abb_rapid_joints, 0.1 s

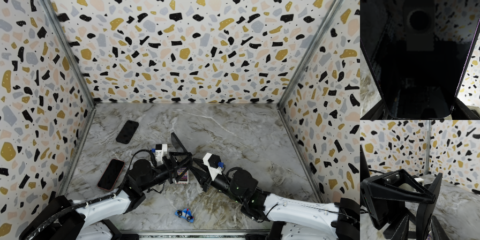R joints 56 67 23 43 3 0, 214 2 236, 60 80 -2, 80 -60 0, 29. L joints -40 70 20 47 22 -91, 234 23 221, 46 -89 -2, 3 -1 100, 74. Camera -138 62 889, 65 -1 -76, 0 -100 1
T_ROB_R: MoveAbsJ [56.5,66.9,22.9,42.6,2.5,0.5], vmax, fine, tool0;
T_ROB_R: g_MoveTo 29.1;
T_ROB_L: MoveAbsJ [-39.8,70.0,20.4,47.4,22.4,-90.9], vmax, fine, tool0;
T_ROB_L: g_MoveTo 74.3;

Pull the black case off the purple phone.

T_ROB_R: MoveAbsJ [56.4,67.1,23.1,42.6,2.4,0.5], vmax, fine, tool0;
T_ROB_R: g_MoveTo 30.2;
T_ROB_L: MoveAbsJ [-39.8,69.9,20.4,47.5,22.4,-90.2], vmax, fine, tool0;
T_ROB_L: g_MoveTo 50.1;
